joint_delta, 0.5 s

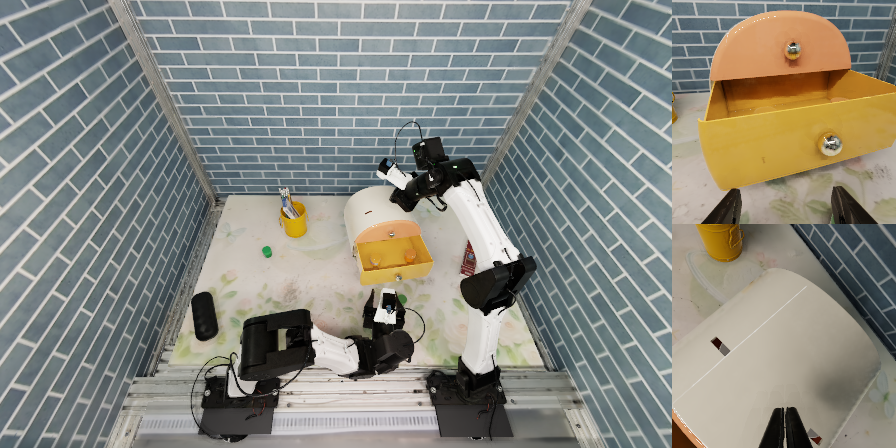R joints 18 116 134 -73 -13 -35, 455 -128 297, 46 38 -80, 78 -60 17, 0. L joints -82 112 54 40 -73 -18, 213 -87 154, 98 -15 -9, -15 -99 1, 55. Camera -128 59 881, 64 -2 -77, -1 -100 1

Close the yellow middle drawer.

R491571552557414595500 L516664684555462588501
